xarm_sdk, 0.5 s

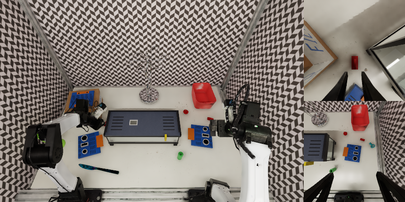R 238 -343 268, 58 0 -82, 1 -100 0, 96. L 394 273 53, 42 -28 -86, -56 -83 0, 29. Camera -119 -37 889, 63 0 -78, 0 -100 -1
right.set_servo_cartesian([238.3, -343.4, 268.0, -179.9, -35.3, 0.4])
right.set_gripper_position(850)
left.set_servo_cartesian([394.0, 272.7, 52.6, 180.0, -30.3, -34.1])
left.set_gripper_position(256)

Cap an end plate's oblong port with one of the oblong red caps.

right.set_servo_cartesian([238.3, -343.3, 267.9, -179.9, -35.3, 0.4])
left.set_servo_cartesian([405.4, 265.5, 36.2, 180.4, -30.8, -34.2])
left.set_gripper_position(248)
